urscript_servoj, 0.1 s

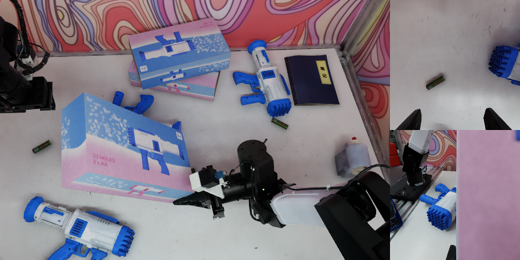R joints 30 103 33 46 -69 -23, 223 2 121, -17 97 -15, 98 17 1, 2. L joints 3 119 112 -71 1 0, 446 335 157, 20 1 -98, 8 -100 0, 65. Camera 20 -17 795, 49 -3 -87, -3 -100 2
servoj([0.5297, 1.8045, 0.5811, 0.8080, -1.1984, -0.3988]) # right
rq_move(250) # right
servoj([0.0599, 2.0717, 1.9577, -1.2465, 0.0102, 0.0004]) # left
rq_move(77) # left

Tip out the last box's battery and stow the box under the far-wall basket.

servoj([0.5231, 1.6595, 0.7089, 0.2433, -0.9564, -0.5783]) # right
rq_move(255) # right
rq_move(76) # left
